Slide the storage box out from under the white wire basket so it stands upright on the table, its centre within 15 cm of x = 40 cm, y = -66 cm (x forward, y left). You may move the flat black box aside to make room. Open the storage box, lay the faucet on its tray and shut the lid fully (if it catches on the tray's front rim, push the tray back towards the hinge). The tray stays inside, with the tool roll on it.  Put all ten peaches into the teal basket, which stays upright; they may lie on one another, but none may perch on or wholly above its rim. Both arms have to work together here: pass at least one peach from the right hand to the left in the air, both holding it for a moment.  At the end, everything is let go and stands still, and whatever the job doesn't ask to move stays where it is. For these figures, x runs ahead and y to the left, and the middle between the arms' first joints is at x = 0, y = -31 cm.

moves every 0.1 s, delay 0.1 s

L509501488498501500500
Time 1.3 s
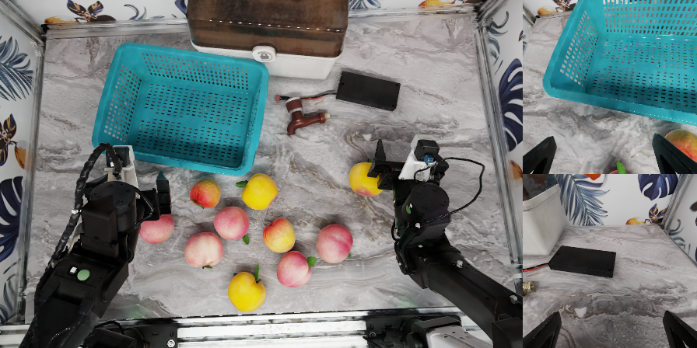C579 R573671298511533594599496489094 L437659279486569571599516503093

L518501476496503499500
L524501465494503499500
L522501460493502499500
L519503459492500499500
L510504469493498500500
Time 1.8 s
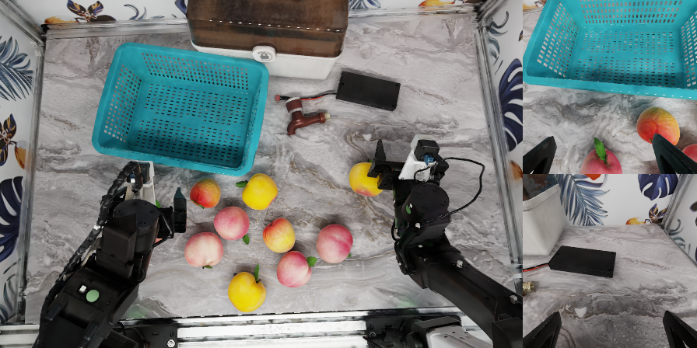C579 R573671298511533594599496489094 L447659270494573568599514494093

R499491498 L509503469494497500500
R499481497498499500500 L511501467494497500500
R498471496 L518499462494499500500
R497471499 L511496472496498500500
R494484494496496500500 L510494474497497500500
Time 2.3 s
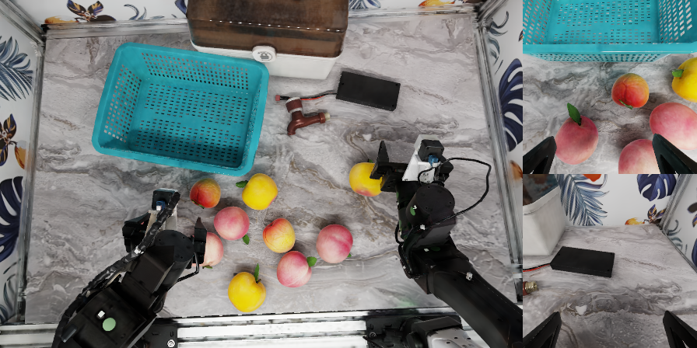C579 R574666296511534593599496489094 L457662256498580560598512486093

R491498486490494500500 L512492473497497499500
R488500480487492500500 L518492467496498499500
R490497485491493501500 L512492475497497499500
R489500485490493501500 L511494476497496500500
R488505483488492500500 L512496473496496501500
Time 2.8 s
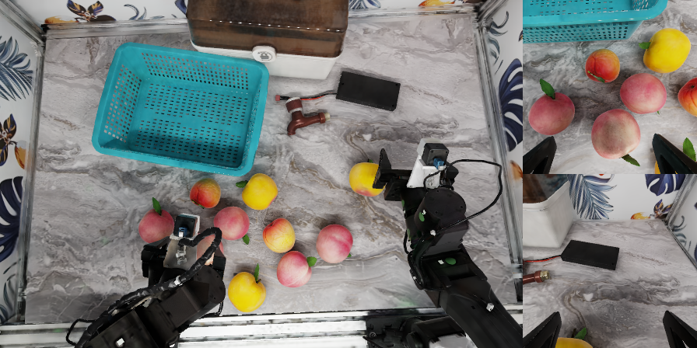C579 R572664291506543590600496495094 L465662245503583555598509482093

R487504480488491500500 L518496467495498500500
R488499486492492500500 L512495476497497500500
R488499485491492501500 L510496477497496500500
R487500484490492501500 L513497474496497500500
R486499481489491501500 L519496467495500500500
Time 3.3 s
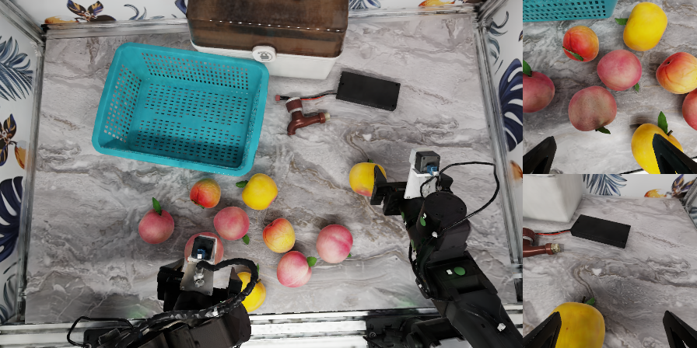C579 R569668284499556583600496504094 L473662233505587549598506479093

R488497485493492500500 L514496475496499500500
R489499484492492500500 L513497475495498500500
R488501483491492500500 L514499473495498500500
R488499483491492501500 L517500469495500500500
R488496485492492501500 L515499473495499500500
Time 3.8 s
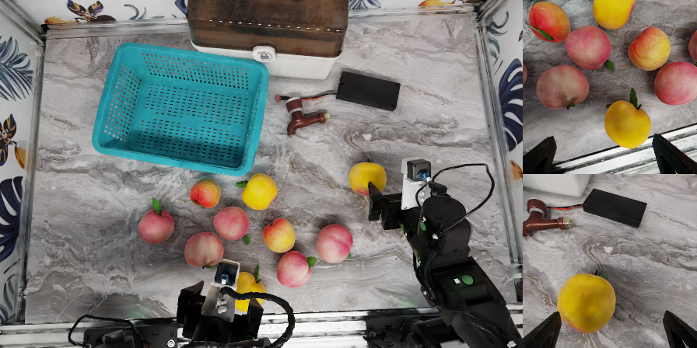C579 R566670277492566574599498513094 L483662222509589544597503474093

R490499491494493501500 L510504484496498501500
R490501495496494500500 L507508493497497501500
R491501499497495500500 L505511497
R492501501498496500500 L504511498
R494500502498497501500 L503510498499499501500
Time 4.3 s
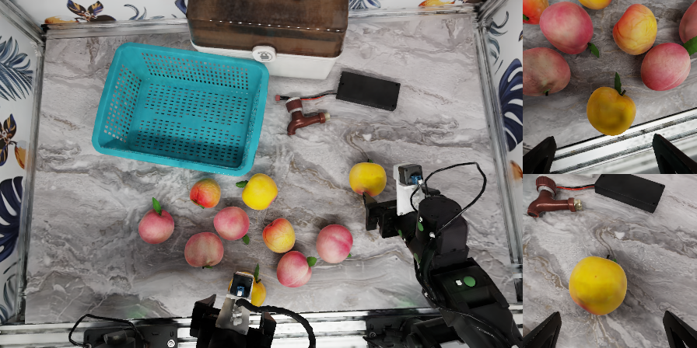C579 R564673273488572568598499519094 L487665217509591540597502474093

R494498503499497501500 L501511498
R494497504500497501500 L501511498
R494496505500497500500 L501512498499500502500
R494496505501497500500 L501511498
R494493505502497500500 L499508498
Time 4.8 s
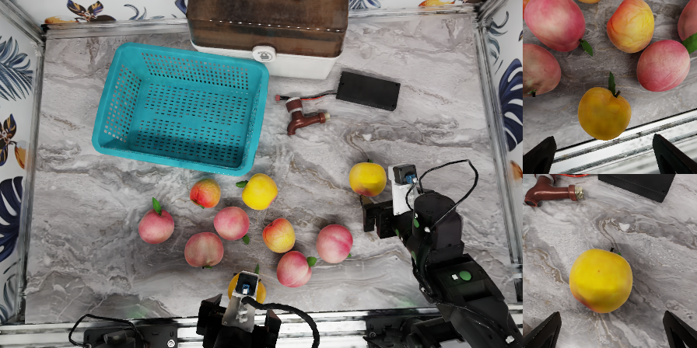C579 R563676272487575564598500520094 L490668217510592538597500474093

R495491506502498501500 L498505499
R496490506503498501500 L496504499
R496490506503498501500 L495504499
R496490506503498501500 L495504500501500503500
R497490506503499500500 L495503500501500503500
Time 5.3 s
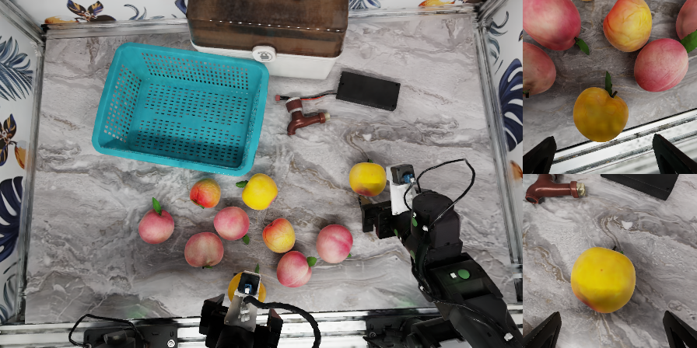C579 R562676272486576564598500521094 L490669216511592538597499474093

R497491506 L495503500
R498494504 L496502500
R499497501 L497501501
hold
L499499502
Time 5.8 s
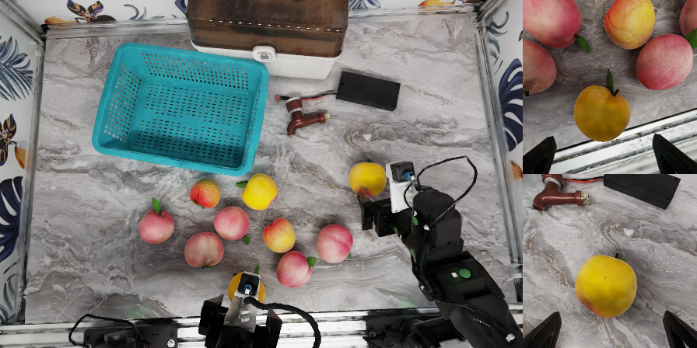C579 R561674273485575565597501523094 L490670216510592538597500474093

L499499501
hold
hold
hold
hold
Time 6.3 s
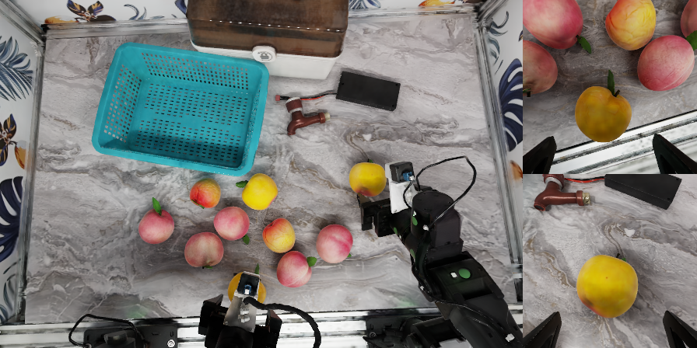C579 R561674273484575565597501523094 L490670216509592538597501474093

hold
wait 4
R498510505 L498486494
R496519510 L496473487
R495523512 L496467485
R495530517 L492482491
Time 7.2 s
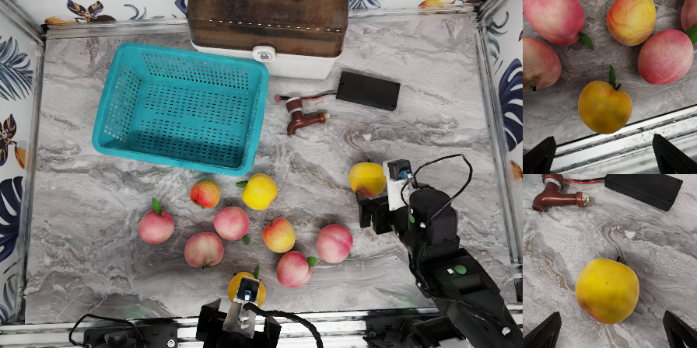C579 R560676275485575565597500523094 L489667213508592538596503473093

R495534522 L484502496
R496535523 L486523505
R496530522 L493535511
R496518520504501502500 L504531514
R498508515504501502500 L512532517499500496500
